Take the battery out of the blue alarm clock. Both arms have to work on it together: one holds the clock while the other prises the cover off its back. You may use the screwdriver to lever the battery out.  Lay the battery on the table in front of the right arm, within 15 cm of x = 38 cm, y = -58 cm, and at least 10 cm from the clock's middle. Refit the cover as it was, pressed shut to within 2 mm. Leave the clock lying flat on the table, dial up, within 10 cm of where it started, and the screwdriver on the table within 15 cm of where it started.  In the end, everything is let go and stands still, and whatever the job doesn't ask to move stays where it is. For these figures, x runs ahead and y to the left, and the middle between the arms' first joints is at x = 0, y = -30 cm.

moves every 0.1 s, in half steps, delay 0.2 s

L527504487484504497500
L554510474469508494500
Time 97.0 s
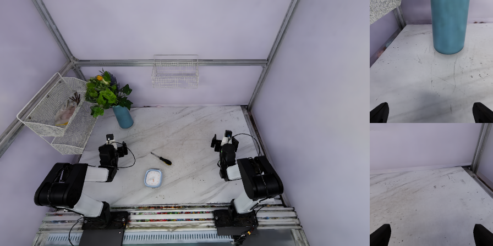C551 R558692384513522597599501487091 L399702376472536589596512525092

L551504478473506492500
L553502468467504491500
L550518453456502493500
L542520454460500494500
L547514448458502494500
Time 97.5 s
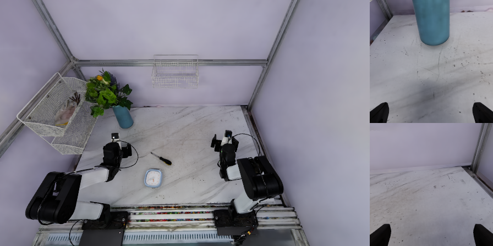C551 R558692384513522597599501487091 L410702372480551584598512516092

L549516441454500495500
L544510446460502496500
L545502442460500496500
L546504436456500495500
L540500443460500496500
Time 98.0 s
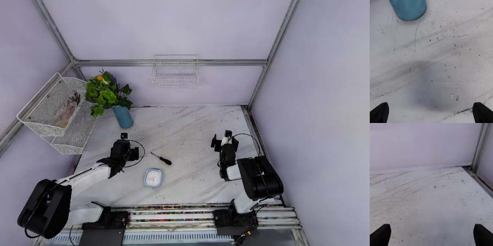C551 R558692384513522597599501487091 L422703364487569571599511508092

L545498438460500496500
L547504428454500495500
L545506432458502497500
L545504430456500497500
L546502424452500496500
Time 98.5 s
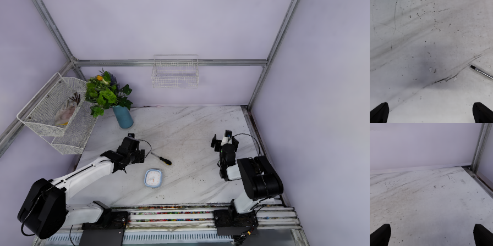C551 R558692384513522597599501487091 L434700355493583555600508501092

L543500429456500497500
L546496426456502497500
L545496419453502499500
L544494423455502499500
L544492425455500499500
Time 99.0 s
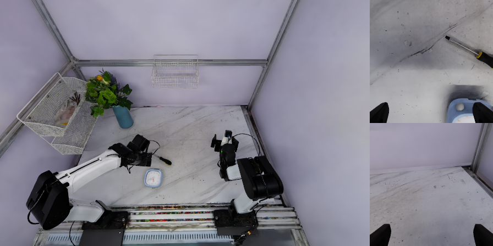C551 R558692384513522597599501487091 L445699345497594534600505495092

L537492428459500500500
L532492431461500500500
L525492438465498501500
L512494451473498503500
L506502458479498504500
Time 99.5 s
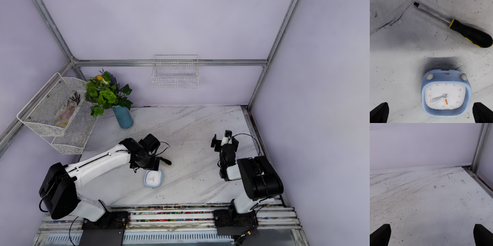C551 R558692384513522597599501487091 L456697336502599515600500491092

L503508464481498504500
L504510468483498505500
L504512472485498505500
L505508475487498503500
L505508475487498503500
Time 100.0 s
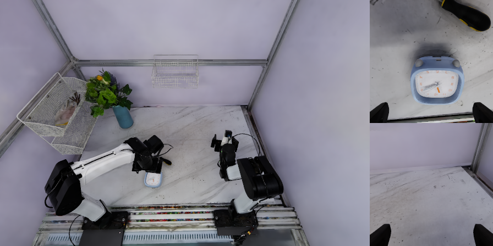C551 R558692384513522597599501487091 L458699332502600507600499491092

L505508475487498503500
L500508478489500504500
L497504483491498504500
L495500485491498504500
L495500487493498505500
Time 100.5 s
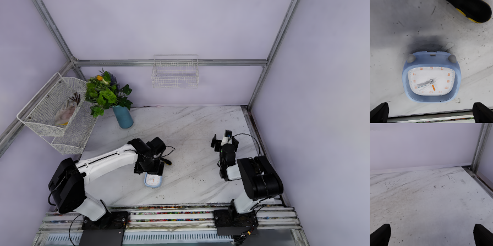C551 R558692384513522597599501487091 L460700330502600503600498491092

L495500487493498505500
L494498489493498505500
L494498489495500505500
L496498491
L495498493
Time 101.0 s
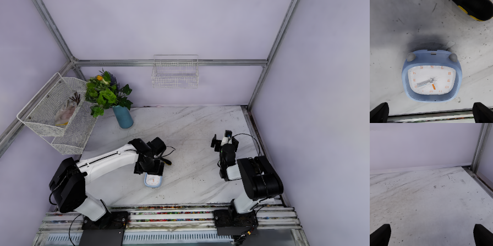C551 R558692384513522597599501487091 L460701329501600502600499492092

L496498497
hold
hold
hold
L504512503
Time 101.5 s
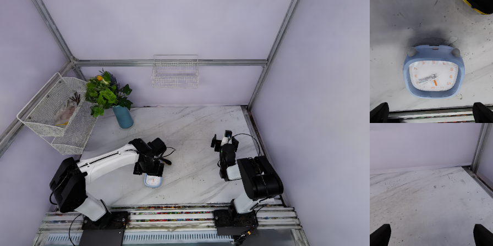C551 R558692384513522597599501487091 L459700328500600500600500492092

L506524501
L506526501500500498500
L504532501
L502534498
L502534498
L502528498
L502526500
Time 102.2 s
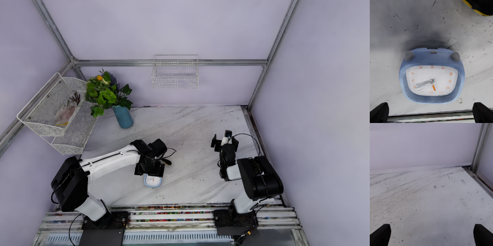C551 R558692384513522597599501487091 L460704328500600500600500492092

L502528498
L500532498
L499528496
L500522498
L500516498
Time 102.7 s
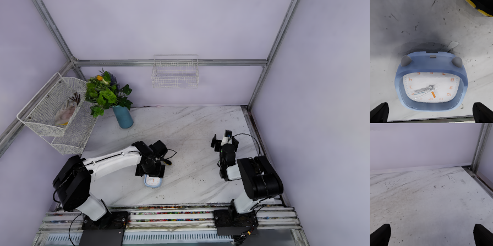C551 R558692384513522597599501487091 L460707328500600500600500492092

L498514498
L499514496
L497514495
L499512496
L500508498
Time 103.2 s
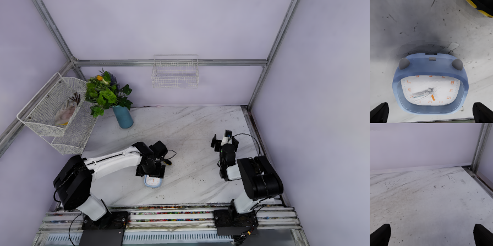C551 R558692384513522597599501487091 L460708328500600501600500492092

hold
hold
hold
hold
L498502500
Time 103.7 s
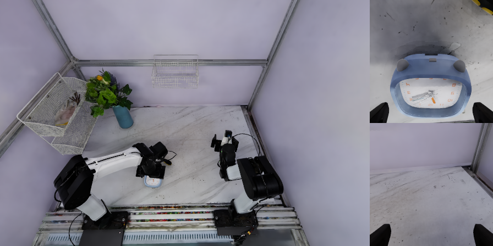C551 R558692384513522597599501487091 L460709328500600501600500492092

L498504500
L498506500
L498510500
L500512500
L500514502
L502516502
L502516502
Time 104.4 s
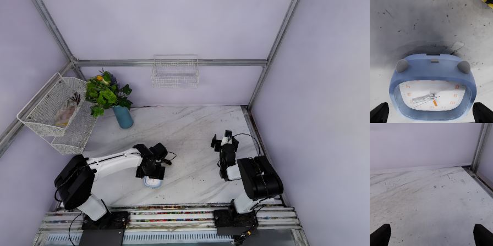C551 R558692384513522597599501487091 L460711328500600500600500492092

L502510502
L503504505
L501500504
hold
hold
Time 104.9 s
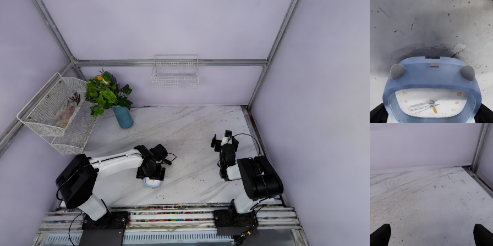C551 R558692384513522597599501487091 L460713328500600500600500492092

hold
L500500502500498500478
L500500502500500500478
L500500502500500500481
L500500502500500500481
L502500502500500500481
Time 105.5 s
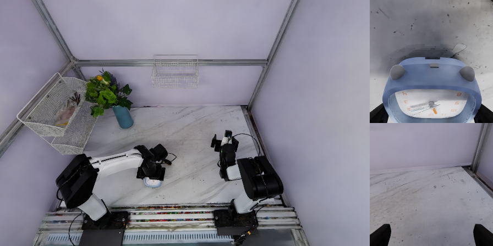C551 R558692384513522597599501487091 L460713328500600500600500492091

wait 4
R476484489490494510460 L502476500
R450470477481486523460 L502452500
R432452464475482532460 L502424500
R429454457470482535480 L500406498503500496490
R450494457466488526490 L495414493
R454516448458488524500 L495422485507506487490
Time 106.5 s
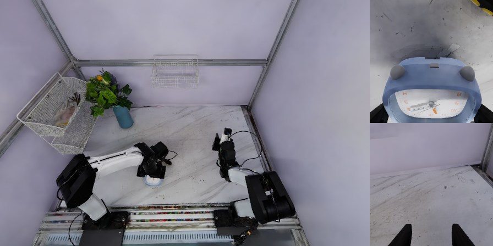C551 R549679379501527596599515495033 L462705329501600500600499492091

R453512439456488524500 L500430480513512478490
R456492444465488523500 L504440480513514476490
R455472442469488524500 L510446480516518473490
R456476436466488526500 L516454481516520471490
R456480436467490524500 L516462481516520471490
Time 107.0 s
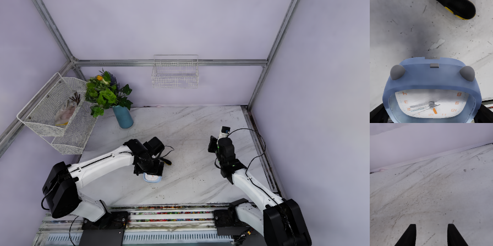C551 R541677371489543590596527499033 L461695328510599506599491488091

R457472432467490524500 L521456486521520468490
R457468430467490524500 L527452489524520464490
R461468433469490522500 L528452492524520464490
R461464431469490524500 L530450492524520462490
R460462428467488524500 L532450494526522462490
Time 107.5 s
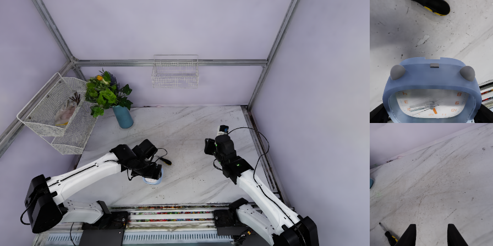C551 R531669360474555580591541501033 L463690324526596513595477477091

R461462431469490522500 L532452494526522464490
R460456428471488523500 L532448494526522462490
R460458425469488524500 L534444495526522461490
R464458427469490522500 L534444495526522461490
R464456427469490522500 L534440495529522459490
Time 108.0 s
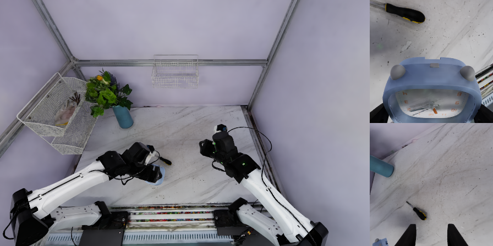C551 R522660349459562567584554501033 L465685321543588518587465465091

R464458425467490522500 L536438495529522457490
R467464430467490520500 L534438495529520459490
R468462428467490520500 L534434495529522457490
R469458424467490522500 L534430495529522457490
R470458427469490520500 L534430495529522457490
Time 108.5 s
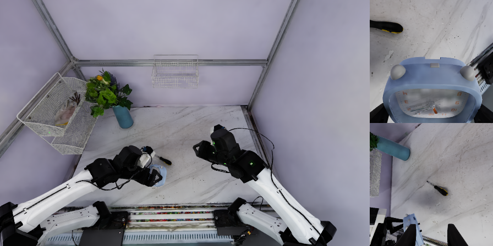C551 R514650336445565552575566497033 L468680319560577522576455453091

R470456427469490520500 L531428496532522455490
R471456425467490520500 L532426494532522453490
R472456429469490520500 L530426494532520455490
R474452429467490520500 L530420492534522456490
R474450429467490522500 L528418492536522454490
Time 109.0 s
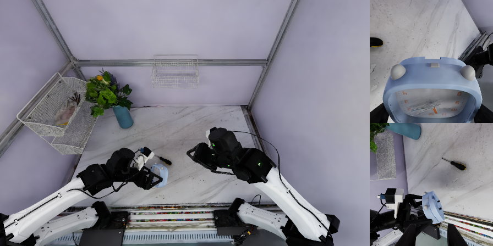C551 R506640323433565536566574491033 L471675316574563521562447441091

R475450434469490520500 L526420491536522454490
R473448431469490520500 L525418489536522454490
R473444431469488520500 L523414486536522452490
R474446436469490520500 L521412486536522454490
R476444436469490520500 L520410484538522453490
